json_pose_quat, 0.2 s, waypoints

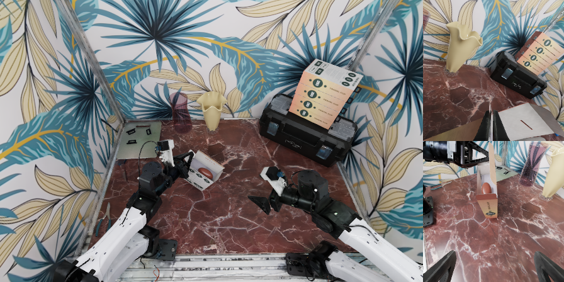R 188 -69 224, 40 81 -42, 90 -44 -1, 89. L 286 180 239, 86 -50 -10, -37 -76 54, 2. Camera -135 55 883, 61 6 -79, 10 -100 0
{"right": {"position": [0.188, -0.069, 0.224], "rotation": [0.288, -0.718, -0.442, -0.454], "gripper": 0.089}, "left": {"position": [0.286, 0.180, 0.239], "rotation": [0.348, 0.743, 0.016, 0.571], "gripper": 0.002}}

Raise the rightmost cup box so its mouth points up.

{"right": {"position": [0.219, -0.016, 0.231], "rotation": [0.282, -0.718, -0.396, -0.498], "gripper": 0.090}, "left": {"position": [0.308, 0.220, 0.226], "rotation": [0.234, 0.739, -0.135, 0.617], "gripper": 0.000}}
